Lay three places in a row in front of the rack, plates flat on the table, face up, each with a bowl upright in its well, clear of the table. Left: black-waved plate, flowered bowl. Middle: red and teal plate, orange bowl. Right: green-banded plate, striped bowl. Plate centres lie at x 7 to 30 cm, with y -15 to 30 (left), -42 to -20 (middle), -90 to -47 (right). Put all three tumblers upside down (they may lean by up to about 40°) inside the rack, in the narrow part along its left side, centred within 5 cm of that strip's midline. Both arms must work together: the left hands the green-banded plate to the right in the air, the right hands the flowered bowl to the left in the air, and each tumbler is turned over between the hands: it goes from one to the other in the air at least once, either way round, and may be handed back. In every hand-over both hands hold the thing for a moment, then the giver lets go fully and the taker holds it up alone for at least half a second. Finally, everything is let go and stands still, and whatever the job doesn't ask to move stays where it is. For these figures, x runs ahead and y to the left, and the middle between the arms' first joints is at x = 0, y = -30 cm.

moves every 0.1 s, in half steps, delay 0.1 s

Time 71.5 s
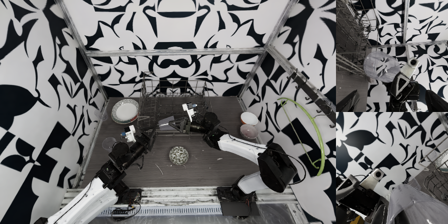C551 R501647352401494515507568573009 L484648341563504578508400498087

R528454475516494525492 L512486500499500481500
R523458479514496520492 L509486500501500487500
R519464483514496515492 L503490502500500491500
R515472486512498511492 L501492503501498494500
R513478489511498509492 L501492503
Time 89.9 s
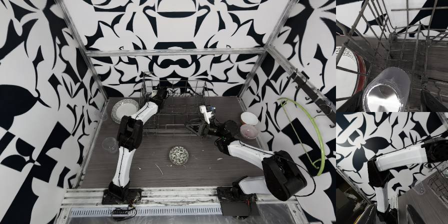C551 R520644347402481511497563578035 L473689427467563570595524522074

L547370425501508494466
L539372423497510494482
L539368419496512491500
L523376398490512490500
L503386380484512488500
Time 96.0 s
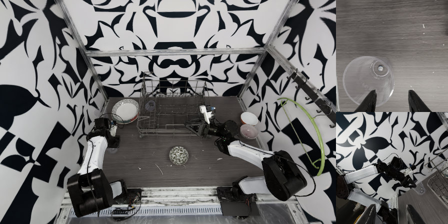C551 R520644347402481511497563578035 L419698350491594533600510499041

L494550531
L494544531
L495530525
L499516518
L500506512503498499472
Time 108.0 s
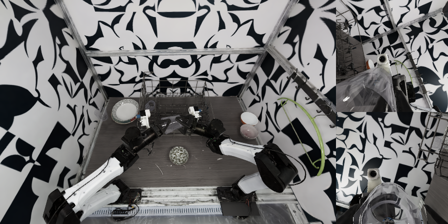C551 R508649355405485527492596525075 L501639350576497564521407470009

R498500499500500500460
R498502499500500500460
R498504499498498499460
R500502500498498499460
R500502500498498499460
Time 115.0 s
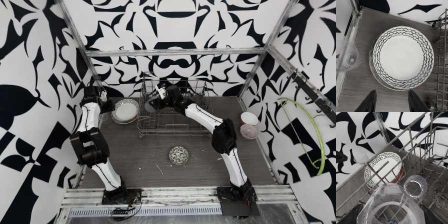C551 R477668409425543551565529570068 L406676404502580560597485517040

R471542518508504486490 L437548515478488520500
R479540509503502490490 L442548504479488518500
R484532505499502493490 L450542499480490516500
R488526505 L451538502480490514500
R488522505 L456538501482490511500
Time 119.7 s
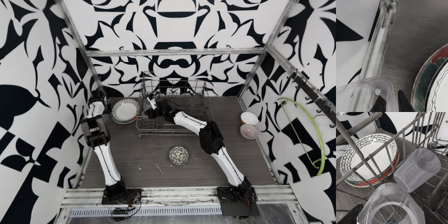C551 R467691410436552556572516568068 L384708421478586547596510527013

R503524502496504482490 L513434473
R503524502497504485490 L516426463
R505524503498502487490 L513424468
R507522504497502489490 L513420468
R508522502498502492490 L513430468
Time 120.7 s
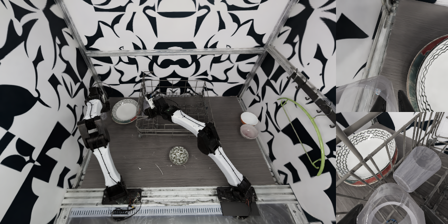C551 R466692410440557556574512567068 L386698417478586546596510527013

R506520501498500495490 L514448471
R505520498 L513452473
R505520498 L512456475
R505520498 L510462478
R505520498 L510464478
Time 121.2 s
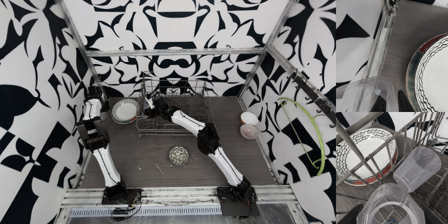C551 R466692410440557556574511567068 L386695415478586546596510527013

R504520497 L509466480
R504520497 L509464480
R504520497 L509466484
R505520498 L505474491
R505520498 L502490497
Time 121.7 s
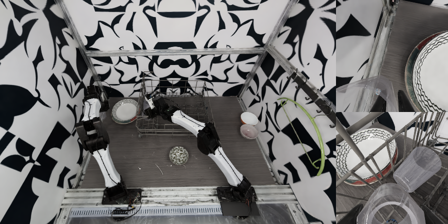C551 R466692410440557556573511567068 L387691413478586547596509527013

R505520498 L503506499
R505520498 L503514499
R504520497 L500512500
R505520498 L500510500
R505520498 L499508502
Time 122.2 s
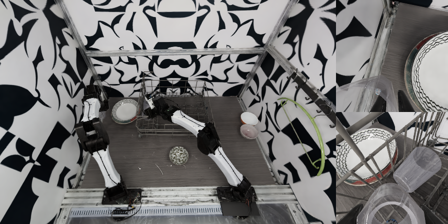C551 R466692410440557556573511567068 L387690412478585547596509527013

R505520498 L499508502
R505520498 L499508502
R505520498 L499508502
R505520498 L499508502
R505520498 L499506502
R505520498 L499506502
R505520498 L499506502
R505520498 L499506502
R505520498 L501506503
R505520498 L499506502
R505520498 L499504502
R505520498
R505520498
R504520497
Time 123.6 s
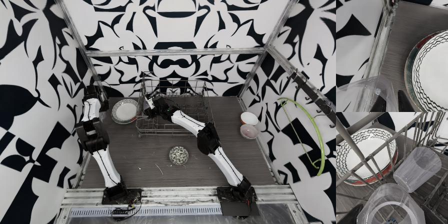C551 R466692410440557556573510567068 L387691412478586547596509527013

R505520498
R507514495496500503490 L512500475499502502490
R508508491497500510490 L525502447498504503490
R509502489497500514490 L537498422496506503490
R509502489493498512490 L526464441505504507490
R513490485490498517490 L520436461515504511490
R514480478490496522490 L520438465516504512490
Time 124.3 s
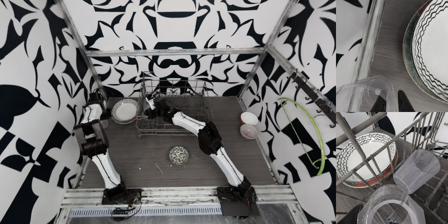C551 R466692410438552559573511568068 L392698400481590539596509525013

R516460475489496519490 L528458449510506510490
R515440474488496514490 L531468441505506507490
R524414474488498509490 L528474447505506507490
R535388474490498506490 L523474451507504508490
R535384478492498507490 L516474468507502508490
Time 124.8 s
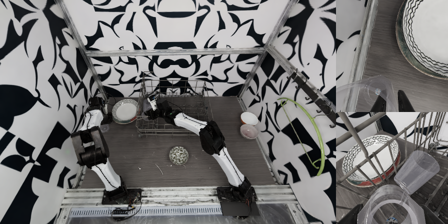C551 R467691408434550556571517569068 L398696389481589541597510522013

R554366478497500505490 L514476471507502508490
R570350477499500502490 L512476475507502508490
R566358484 L507478476507502508490
R579356487504502500490 L507478476507502508490
R587362485505500498490 L503482486507500508490
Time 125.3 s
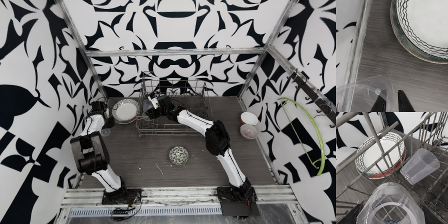C551 R472683403433555550569520570067 L401697383482589541597510520013

R564376481506498501490 L501482489507500508490
R554360466509492505490 L500486496507500508490
R532364468510492510490 L497482498507500508490
R541356459511490509490 L497484498507500508490
R534364469512492511490 L497480498507500508490
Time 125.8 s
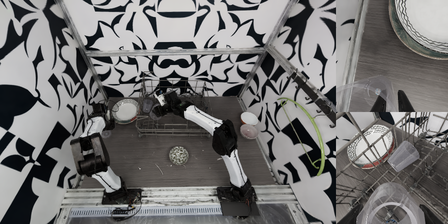C551 R483679401439562549571516568067 L402699381482589541597511520013

R532370472511492513490 L497482498507500508490
R542364466510492510490 L497486496505500507490
R554356452509490508490 L497490496506500506490
R547358458510492510490 L499488497506500506490
R531362465513492514490 L498484499506500506490
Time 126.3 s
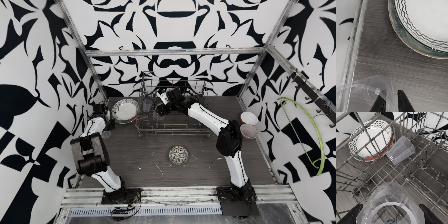C551 R489673398441566546570514570067 L402701381481589541597511520013

R537364459511492513490 L498486499506500506490
R533380461510492510490 L498486499506500506490
R547370446509494508490 L499492497505500507490
R537366454514496512490 L498488499505500507490
R545360440513498510490 L498490499506500506490
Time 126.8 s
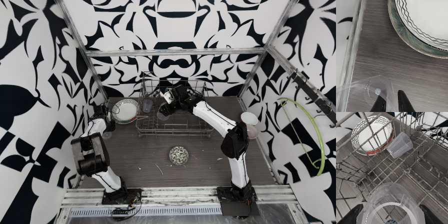C551 R495668394443570544569512571067 L402703381481589542597511520013

R554364429513500505490 L496492500506500506490
R551384434510500503490 L496492500506498506490
R550394423510504499490 L496494500503498506490
R547406412511508497490 L496496500503500506490
R547414396511510492490 L496502500503498506490
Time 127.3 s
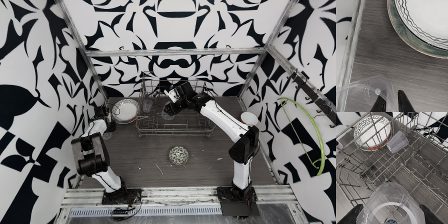C551 R502659386447572545571508570067 L403704381481588543597512520013

R540414412510510499490 L497504498
R538414416512516500490 L497502498
R539430407509520500490 L496502500
R538442384505520496490 L496504500
R532448385498514499490 L498504499
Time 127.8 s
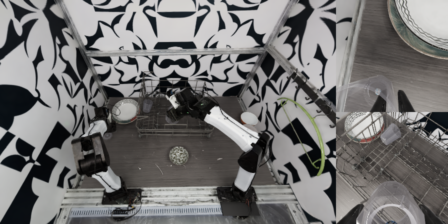C551 R507655375461573556577494563067 L402705381480588544597512520013

R533458372492514498490 L497506496
R534470363490514497490 L497508496
R534480354490516494490 L497510496
R535492373485514494490 L497510498
R545480408497524494490 L497506498
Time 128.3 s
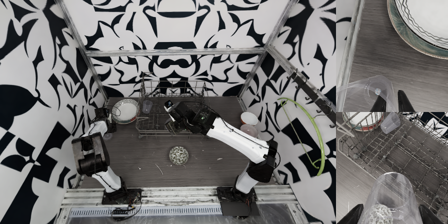C551 R507655354471577557579486559067 L402706381480588544597512520013

R553468426506532494490 L497502498
R552464417509534492490
R542462430509528496490
R524478449510526494490
R508498465511524488490
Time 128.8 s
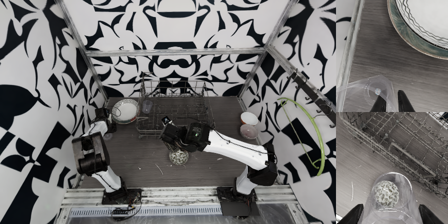C551 R509658337487580558582476552067 L402706381480587544597513520013

R501504470512520486490
R486512485506508497490
R483508506504500509490
R472508525502494517490
R473502524501494519490
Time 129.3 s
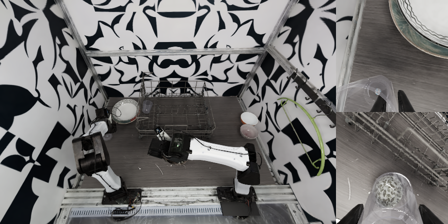C551 R504668332498580560580465549067 L402707381478587543597514520013

R459508523498488524490
R449516522493484528490
R441526524491480532490
R446508518494484531490
R439506519492480535490
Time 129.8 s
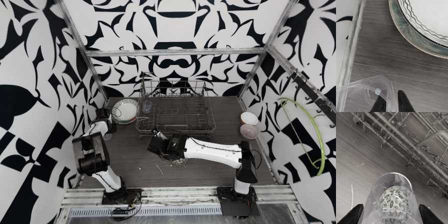C551 R498680337490583555578471556067 L402707381478587543597514520013

R432508519491478536490
R426518525490476538490
R437506522492480535490
R435508518494480536490
R431506516493480537490
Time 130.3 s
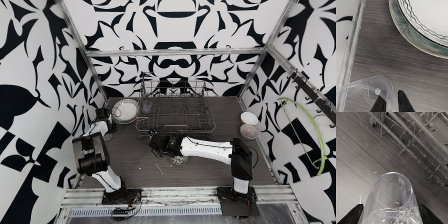C551 R489692341477585547573483566067 L402707381478587543597514520013

R430508518493480537490
R444512514495484534490
R456504509499488530490
R463490504500492528490
R465478505503496527490
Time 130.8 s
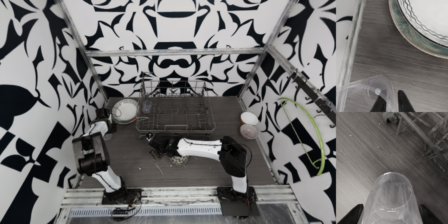C551 R483704343466585540568493573067 L402707381478587543597514520013

R475486504502498522490
R483492502500498516490
R487498499498498512490
R490498497496500511490
R494504494495500509490
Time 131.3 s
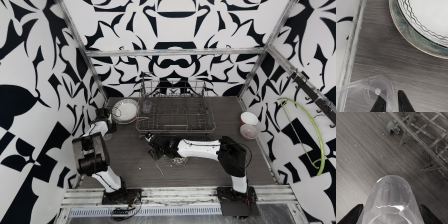C551 R480705345460581542567495574067 L402706381478587544597514520013

R497508494493500508490
R499514490494498506490
R499516490493498505490
R501514489494498503490
R503514486492498502490
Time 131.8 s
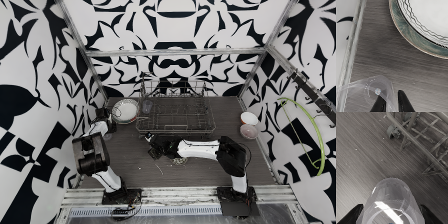C551 R479706346458579544568495574067 L402706381478587544597514520013

R506512485491498500490
R506512485491498500490
R507512483489498499490
R507512483489498499490
R507512483489498499490
R507512483489498499490
R507512483489498499520 L500504500
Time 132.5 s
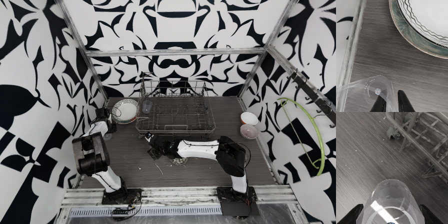C551 R479706346457579544568495573067 L402706381478587544597514520013

R507512483489498499520 L500508500
R507510483489498499518 L500506500500500500528
R503488490494500503500 L499504502500500500528
R494466499500502509500 L500502504501500498522
R491462504503502511500
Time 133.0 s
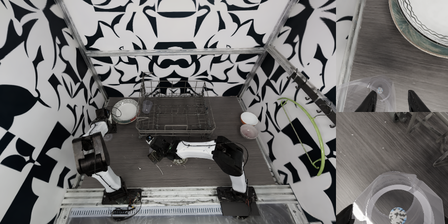C551 R481712343460583538566497575085 L402707380478587544597514520040

R492462507504502509500
R492464507504502509500
R493470505505500507500
R494480506504500505500
R506468494
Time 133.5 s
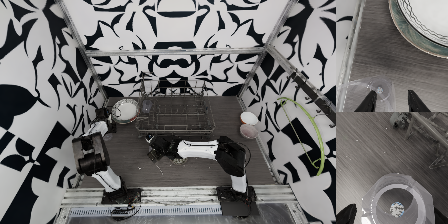C551 R480708343458582539567499574085 L402707381478587544597514520040

R518452485
R528432475 L503480490
R537428470 L509456480
R548436467492502498500 L515432469
R559448469485502498500 L517410466
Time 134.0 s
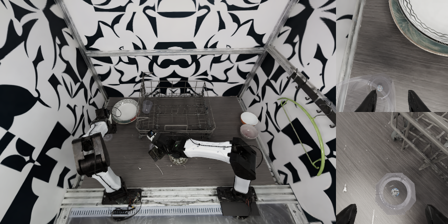C551 R483694341453578541567501574085 L402705379478588543597514521040

R561466481474502501500 L527402472501504503500
R558480491468500505500 L539410476497506505500
R553496500465500505500 L543426476493506505500
R549506495462500506500 L543430476490504506500
R542506487461496508500 L539428476489502508500
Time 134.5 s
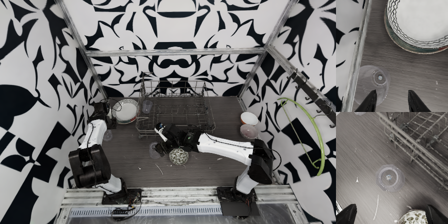C551 R492682341448579533569515571085 L409687378479585548597515517040

R540498486462496511500 L541422477490502510500
R527500485470496508500 L527442476491500508500
R527500485470496508464 L526442474491500511530
R529500484467494509464 L528442475490500510530
R535494490464496512481 L537426479490502513517
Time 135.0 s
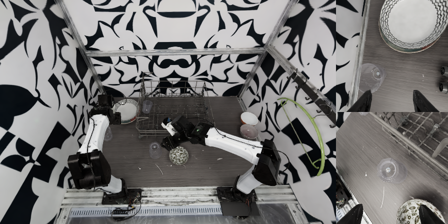C551 R498679342442579520567533567059 L417674377478586547597518513061

R528496491472496509500 L526442482494500510500
R524490486471494511500 L528454483490500513500
R525486484470494513500 L535464483488500514500
R531480490466496515500 L550450493488502516500
R523482492474496513500 L533464494490500513500
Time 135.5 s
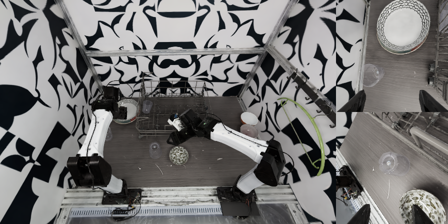C551 R505676343436577507565548559050 L427661378476584549597523508070

R520476488473494515500 L531478497488498516500
R519472487470492517500 L537488503487498518500
R526466494466494520500 L553482516490502522500
R520472493475494516500 L538488510492500518500
R519476487473492515500 L533494511494498519500
